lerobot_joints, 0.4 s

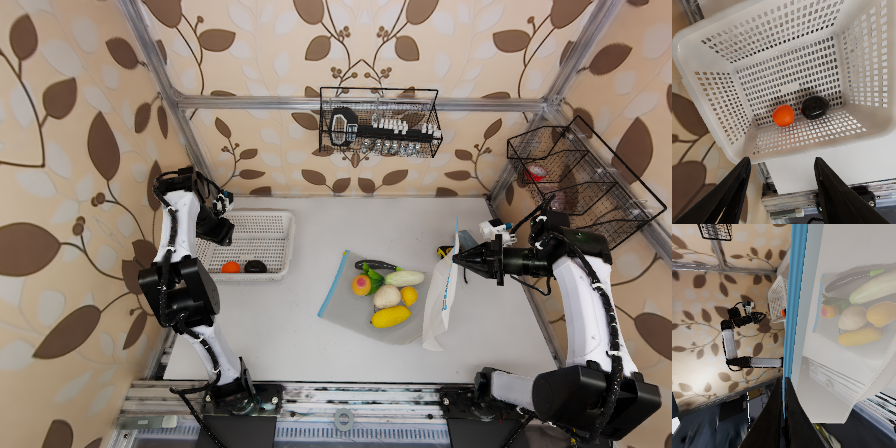R joints -15 73 79 -86 -65 12, 238 -210 323, 30 86 -41, -15 -38 -91, 3. L joints 17 108 108 -81 3 33, 374 411 205, 18 1 -98, -29 -95 -6, 64. Camera -123 62 889, 63 1 -78, 1 -100 0
{"right_j1.pos": -14.9, "right_j2.pos": 73.0, "right_j3.pos": 78.8, "right_j4.pos": -85.7, "right_j5.pos": -65.4, "right_j6.pos": 11.8, "right_grip.pos": 3, "left_j1.pos": 16.8, "left_j2.pos": 107.9, "left_j3.pos": 108.1, "left_j4.pos": -80.7, "left_j5.pos": 2.8, "left_j6.pos": 33.4, "left_grip.pos": 69}

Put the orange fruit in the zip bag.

{"right_j1.pos": -14.9, "right_j2.pos": 73.0, "right_j3.pos": 78.8, "right_j4.pos": -85.7, "right_j5.pos": -65.4, "right_j6.pos": 11.8, "right_grip.pos": 0, "left_j1.pos": 21.4, "left_j2.pos": 115.8, "left_j3.pos": 108.0, "left_j4.pos": -79.8, "left_j5.pos": 6.9, "left_j6.pos": 31.0, "left_grip.pos": 70}
